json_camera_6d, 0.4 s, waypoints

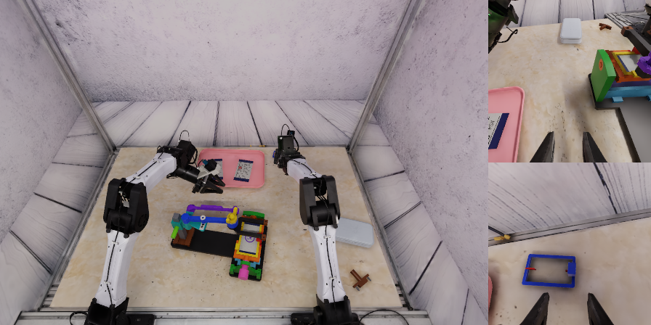R 192 -30 1148, 16 -14 98, 98 16 -13, 34. L -87 92 941, 88 43 19, -22 73 -65, 24. Camera 892, 0 -66 -75
{"right": {"position": [0.192, -0.030, 1.148], "rotation": [0.136, -0.977, -0.163, 0.978, 0.159, -0.133], "gripper": 0.034}, "left": {"position": [-0.087, 0.092, 0.941], "rotation": [0.416, -0.531, -0.738, -0.219, 0.729, -0.648], "gripper": 0.024}}

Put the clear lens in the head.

{"right": {"position": [0.198, -0.031, 1.162], "rotation": [0.146, -0.971, -0.191, 0.970, 0.178, -0.166], "gripper": 0.034}, "left": {"position": [-0.087, 0.091, 0.940], "rotation": [0.417, -0.526, -0.741, -0.220, 0.733, -0.644], "gripper": 0.024}}
